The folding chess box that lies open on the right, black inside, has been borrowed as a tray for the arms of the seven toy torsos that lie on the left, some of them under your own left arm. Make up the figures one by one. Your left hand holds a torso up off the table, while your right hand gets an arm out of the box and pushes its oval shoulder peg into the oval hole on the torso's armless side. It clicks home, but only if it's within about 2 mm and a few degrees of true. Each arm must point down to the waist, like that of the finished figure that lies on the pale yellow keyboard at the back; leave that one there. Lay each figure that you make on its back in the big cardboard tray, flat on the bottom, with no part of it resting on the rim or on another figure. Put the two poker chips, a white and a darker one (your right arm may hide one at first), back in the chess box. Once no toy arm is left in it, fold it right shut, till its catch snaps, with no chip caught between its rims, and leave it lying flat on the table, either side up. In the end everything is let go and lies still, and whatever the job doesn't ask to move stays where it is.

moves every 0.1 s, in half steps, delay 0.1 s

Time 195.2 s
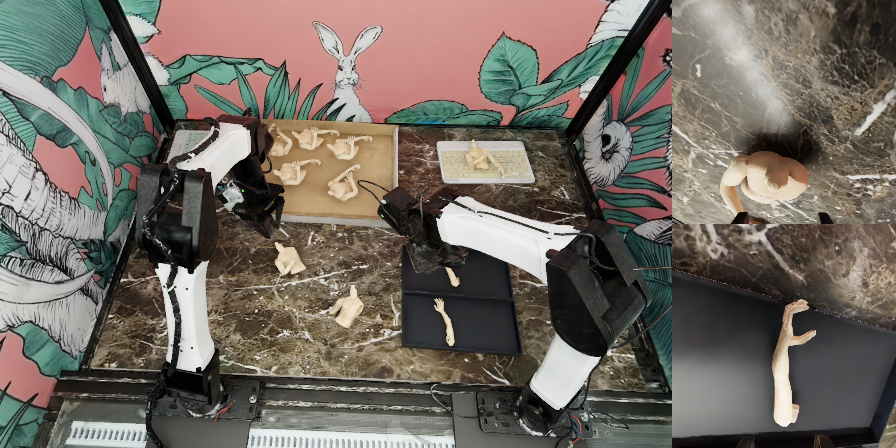C558 R552691350537590523589458518026 L460692368518594472550516585032

L502450498510498501500
L502450500510498501500
L502454502510498499500
L500466504508500501500
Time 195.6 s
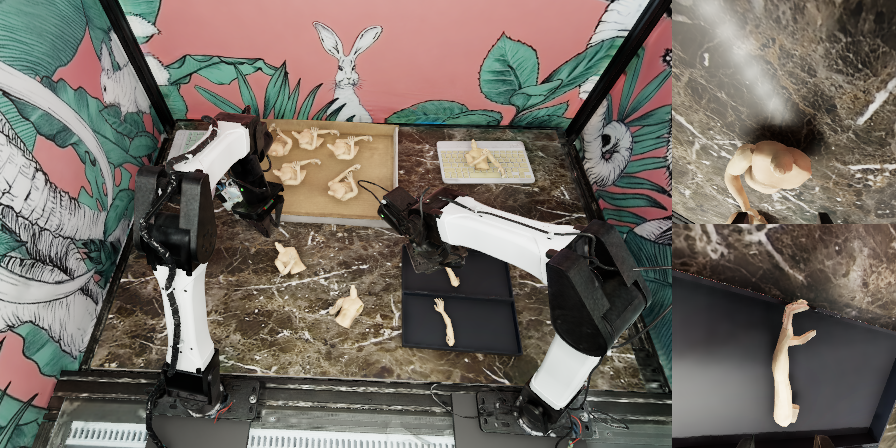C558 R552691350537590523589458518026 L460689367519594473549515586032

L500484506
L500496506
L500502504
L500502504
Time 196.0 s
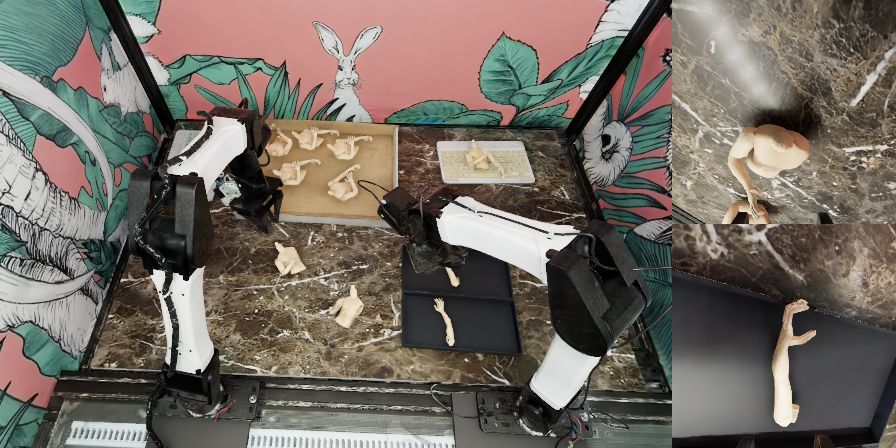C558 R552691350537590523589458518026 L460686367519595475549513586032

L500504504
L500504502
L500504500
L500504502
L500504502
L500504502
L500504502
L500504502
R502506502500502496500 L500504502
R504514504503504490500 L500504500
R511534511503506484500 L500504502
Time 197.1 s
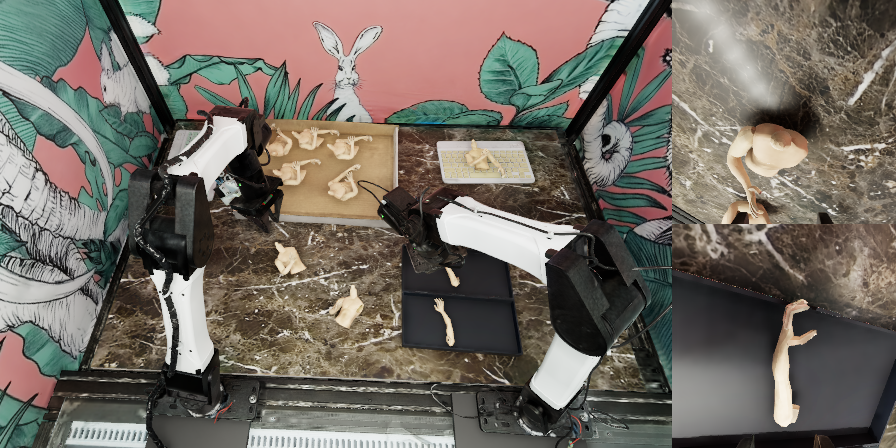C558 R552692349538590523589458518026 L460686368519595475549512586032

R517544517507508480500 L500504502
R517538517511508483500
R517532519511506489500
R517522521512504495500
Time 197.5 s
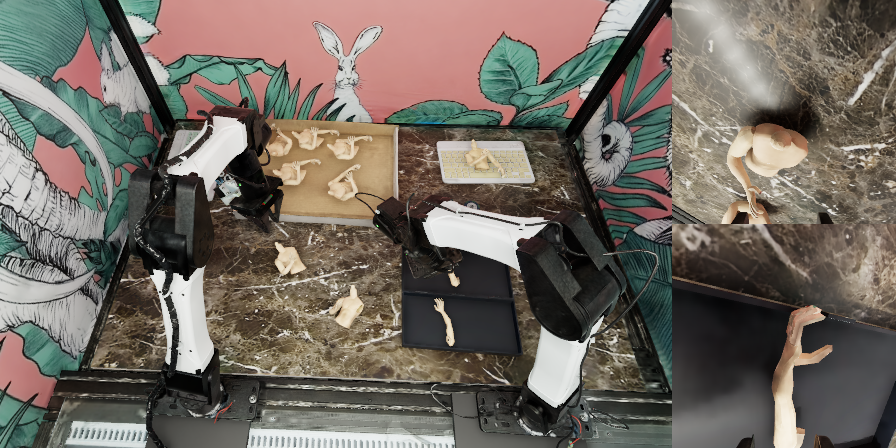C558 R555699350546586521585451517026 L460686368519595475549512586032

R515520521510504497500
R515518519508502497500
R515516519508502497500
R515514517506500496500
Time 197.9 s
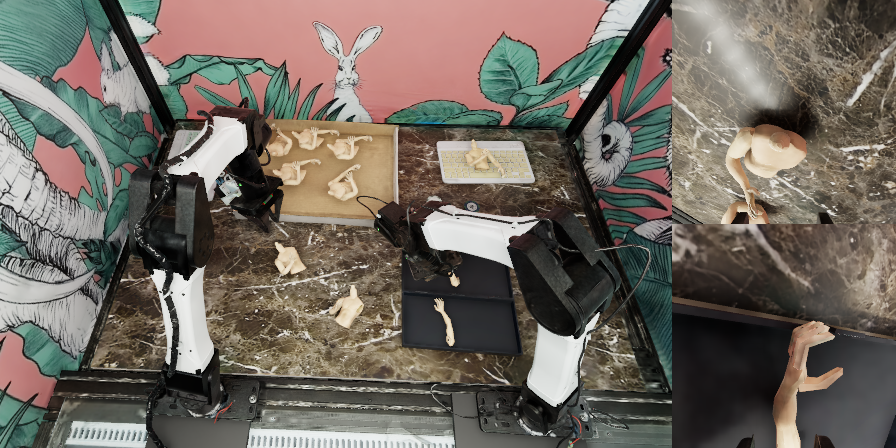C558 R556703351547585522585449514026 L460686368519595476549512586032

R513512515506500496500
R513512515
R513512513
R511508513
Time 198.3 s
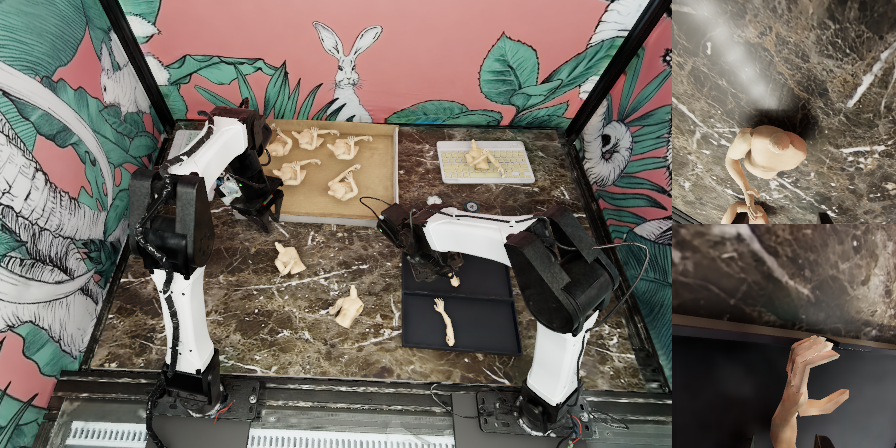C558 R557705352548585523585449514026 L460686368519595475549513586032

R507504512
R505500510
R505500508
R505500508
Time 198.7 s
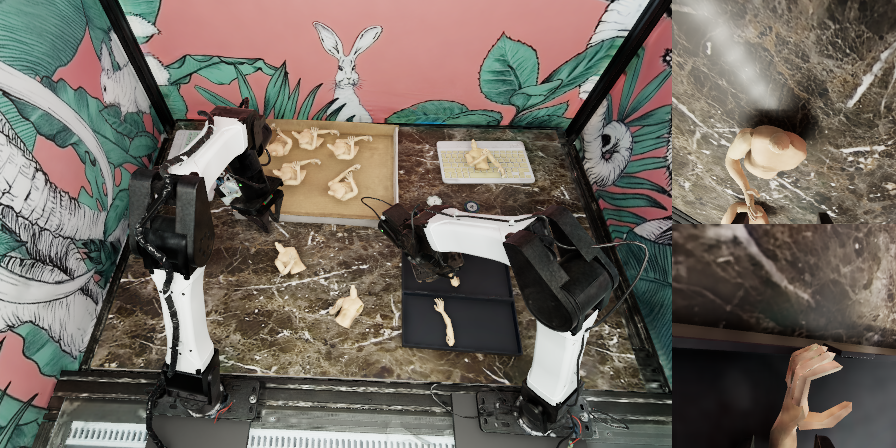C558 R558706352548585523585449513026 L460686368519595475549513586032

R505500508
R506500506
R506500504
R504500502
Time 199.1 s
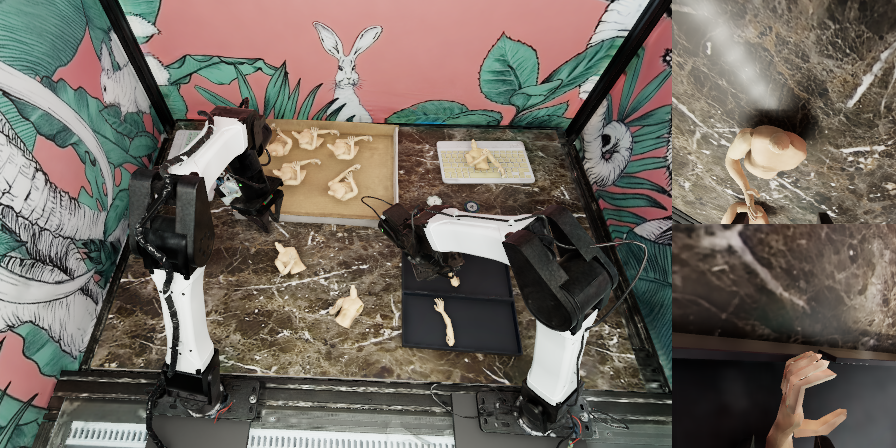C558 R558706353548584524584448513026 L460686368519595475549513586032

hold
hold
hold
R498506498498500500474
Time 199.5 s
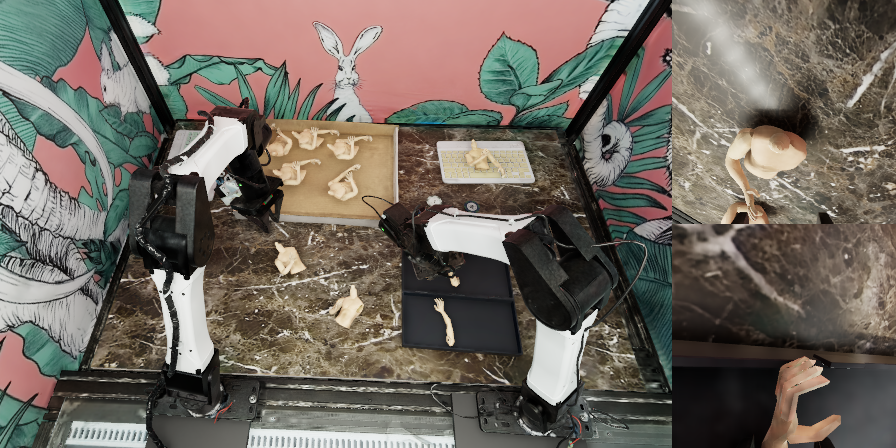C558 R559706354549584525584448512026 L460686368519595475549513586032

R496510498498500500474
R496508498500500500490
R496508498500500502490
R494508498500500502490
